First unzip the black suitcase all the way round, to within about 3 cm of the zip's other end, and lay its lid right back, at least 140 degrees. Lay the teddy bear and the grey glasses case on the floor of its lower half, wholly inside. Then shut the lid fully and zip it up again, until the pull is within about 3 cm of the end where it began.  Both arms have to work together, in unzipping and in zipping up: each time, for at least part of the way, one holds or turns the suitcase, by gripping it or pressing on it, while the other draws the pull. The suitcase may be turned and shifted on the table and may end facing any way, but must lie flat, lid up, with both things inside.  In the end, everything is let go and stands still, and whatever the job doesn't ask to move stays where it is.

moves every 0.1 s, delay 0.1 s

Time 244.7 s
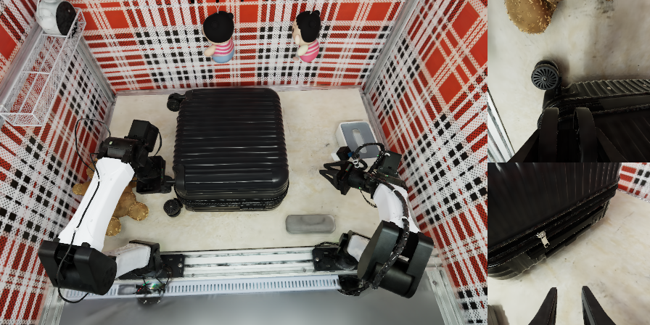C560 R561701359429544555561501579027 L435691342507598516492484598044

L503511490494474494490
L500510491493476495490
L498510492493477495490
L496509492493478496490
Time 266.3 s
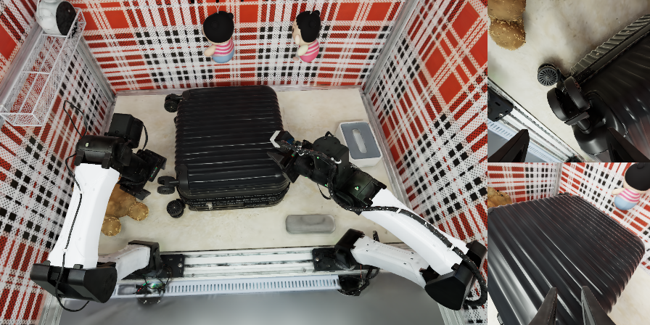C560 R518664354431538562558476578026 L435676338514597522546474585071

R528521494486492499500 L498491511512521506500
R522521490487491502500 L498491512512522506500
R522524490488491504500 L497491512512522506500
R531528496487494505500 L497491512512524506500
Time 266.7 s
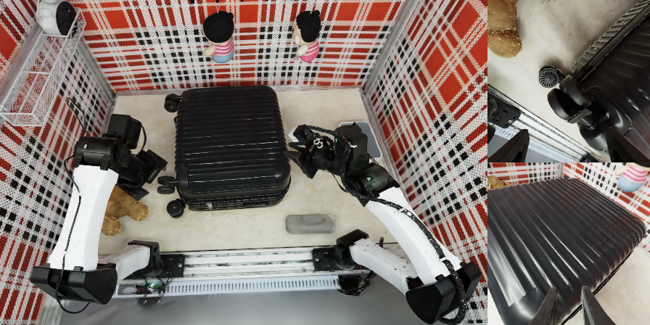C560 R530668357429544555554484582027 L435676337515596522558473577071

R523528495488495504500 L498491512512521506500
R519536492488495504500 L498491512512522506500
R519541492488496505500 L498490512513523506500
R527546495488499505500 L498490512513524506500
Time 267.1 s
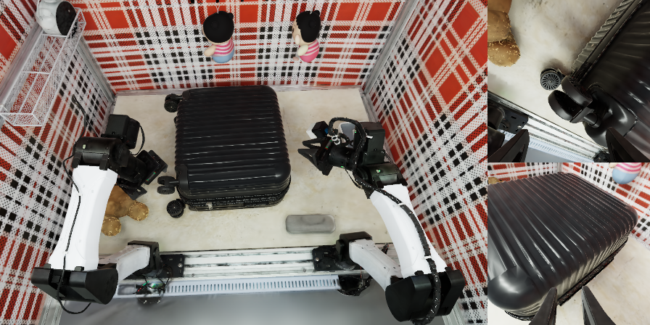C560 R540671360427543553554489584027 L435676337515596522569473568071

R520540495489499504500 L498490512513521506500
R517539492491499505500 L498490512513522506500
R518540491493500505500 L498491512513523506500
R524546491492502506500 L498490513514524507500
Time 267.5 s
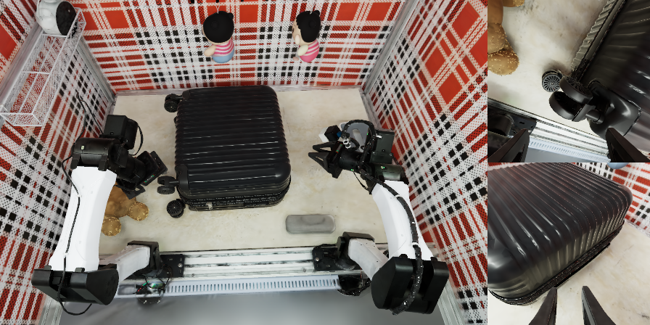C560 R549679361426543553556494583027 L435676337516596523578473557071

R518539493493501505500 L498491513513521506500
R512538490494500503500 L498490513513521506500
R508536488496500502500 L498490513513520506500
R508538487495501502500 L499490513513520505500
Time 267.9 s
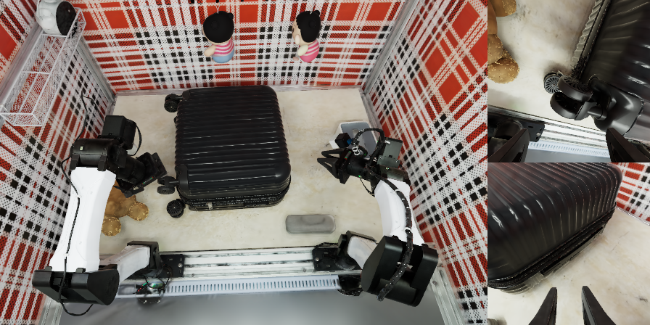C560 R557688362427542555559497581027 L435676337517596523585474545071

R508536489495502502500 L499490513513519505500
R505531490495501502500 L498490513513517505500
R503527490495501502500 L498490513513515505500
R500523490494500503500 L498490514512513504500
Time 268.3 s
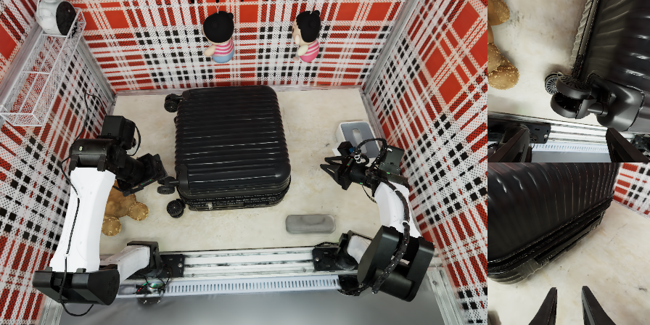C560 R561695361429542557560495580027 L435676337518596523590475536071

R497519490493500503500 L498490514513519505500
R494516490493500504500 L498490514515525506500
R494515490493501504500 L499491514516531508500
R494515489492501504500 L499491514517534508500
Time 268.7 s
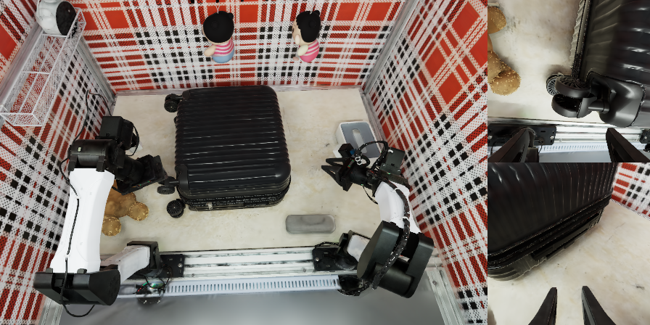C560 R562697361429541557560493580027 L435676336519595523594475525071

R494515489492501504500 L500491514518536509500
R495511491493501504500 L499490514518536509500
R496507493494501503500 L500490514518537509505
R498503496496501502500 L499490514519537509505
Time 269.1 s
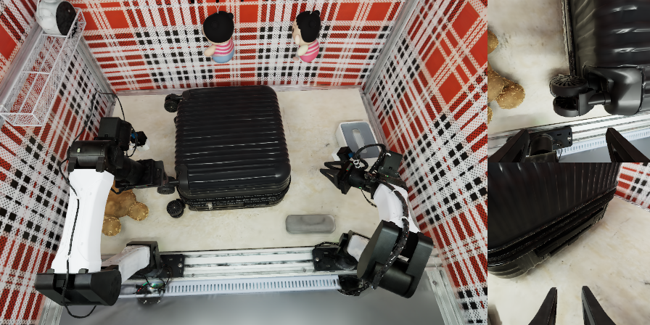C560 R561700359428542556560497580027 L435676336521595523598479499073

R499501498497501501500 L499491513519537509500
L500492513519537509500
L500491513519537509500
L500491514519537508500
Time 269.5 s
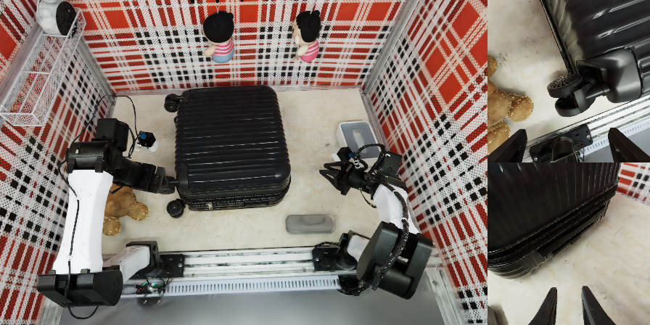C560 R561700358428543555561501579027 L435677335523595523595484471076

L500492514519537508500
L500493513519537508500
L500493513519537509500
L500493513519537509500
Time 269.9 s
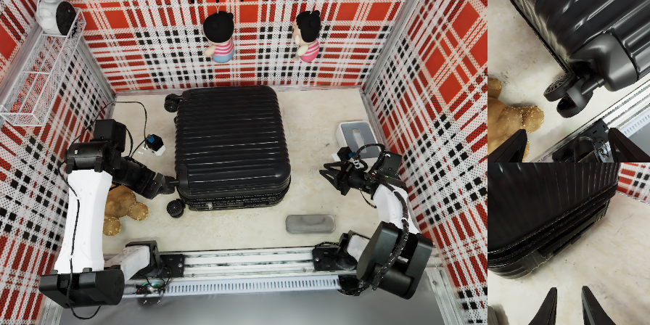C560 R561700358428543555561501579027 L435677335525594523584491446076

L500493512519537508500
L500494512519537508500
L499495511519537508500
L500496511519537508500
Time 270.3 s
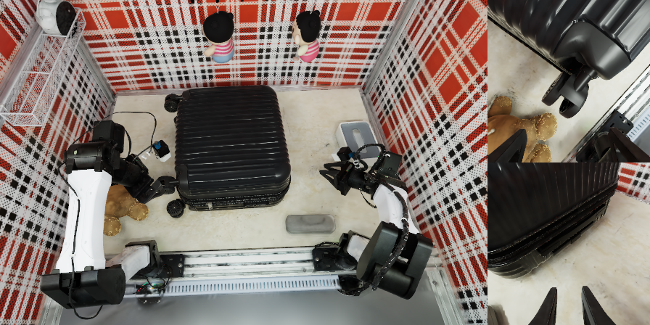C560 R561700358429543555562501579027 L435678334527594522566499425076

L500494512517529506500
L500492512515522505500
L500490513514515503500
L500490513513512503500
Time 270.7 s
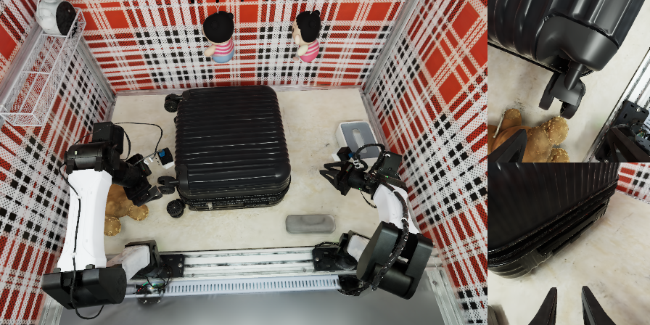C560 R561700358429543555562501579027 L435680334528594521550504414076

L500490513512510502500
L500490513512509502500
L500491511510508502500
L500492509508506501500
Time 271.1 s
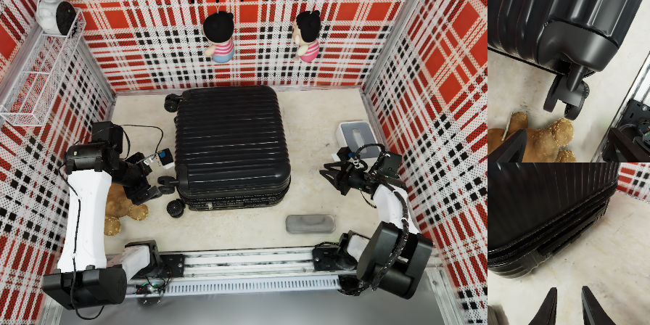C560 R561700358429543555562501579027 L434679335528593524546509412076

L500494506505504501500
L500495504503502501500
L500497502
hold
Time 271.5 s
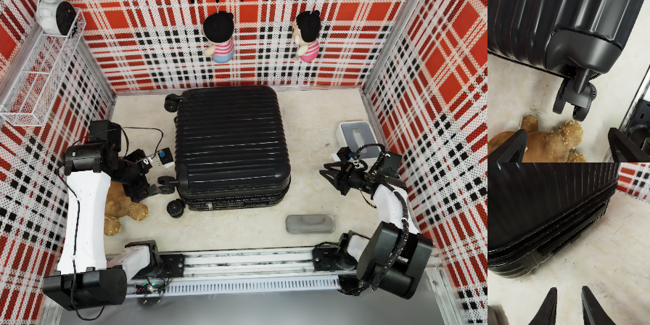C560 R561700358429543555562501579027 L434677337528592528542515410076

hold
L500503498501507502500
L500505497503515504500
L500508497504522505500
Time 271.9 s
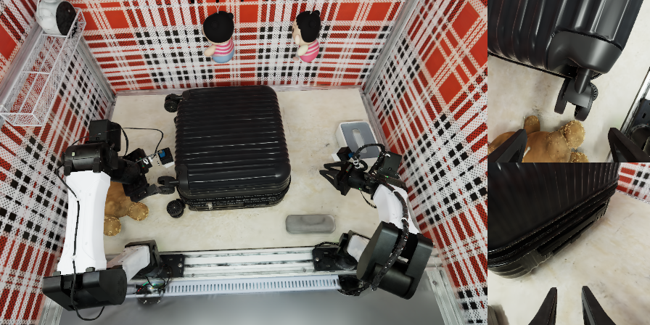C560 R561700358429543555562501579027 L434677337528592529539516409076

L500511496504525506500
L502519497499521505500
L505526499495516504500
L505526500492511503500
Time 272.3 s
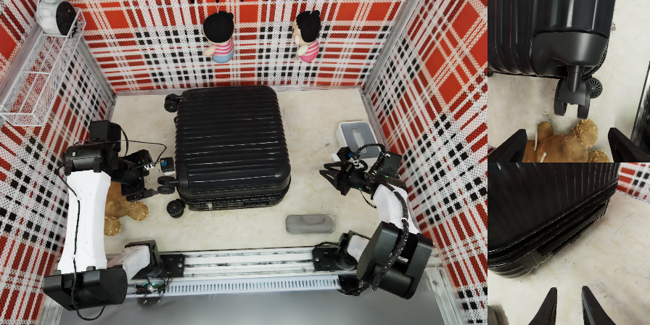C560 R561700358429543555562501579027 L434679337529592527518522404076

L505525501492507503500
L504521500492503503500
L502520499492501503500
L501519498492500503500
